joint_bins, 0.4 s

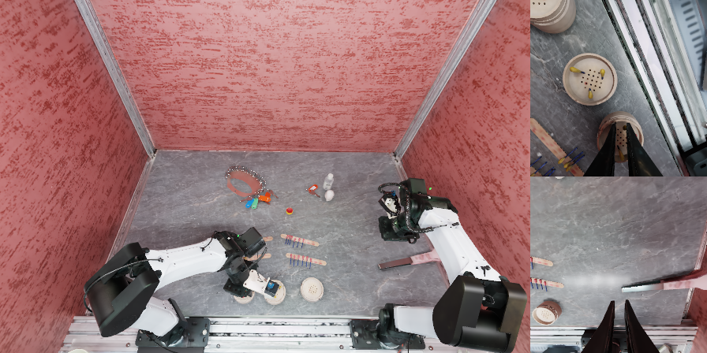R joints -8 76 59 -61 -3 -8, 255 -336 136, 21 0 -98, 0 -100 0, 13. L joints -49 83 42 -44 20 64, 107 90 46, -21 -29 -94, -90 42 7, 13. Camera -124 56 882, 63 -1 -77, 1 -100 1

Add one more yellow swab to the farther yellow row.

128 128 128 128 128 128 38 128 129 128 128 128 128 38
